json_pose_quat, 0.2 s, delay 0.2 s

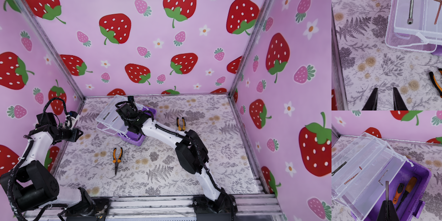R 416 95 206, 76 24 -60, 23 -97 -10, 3. L 337 393 161, 55 -15 -82, -27 -96 0, 22. Camera -121 -100 900, 63 2 -78, -2 -100 -3
{"right": {"position": [0.416, 0.095, 0.206], "rotation": [0.095, -0.891, -0.082, -0.437], "gripper": 0.003}, "left": {"position": [0.337, 0.393, 0.161], "rotation": [0.042, 0.946, -0.128, 0.297], "gripper": 0.022}}

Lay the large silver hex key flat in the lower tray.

{"right": {"position": [0.404, 0.087, 0.157], "rotation": [0.052, -0.917, -0.116, -0.379], "gripper": 0.000}, "left": {"gripper": 0.023}}
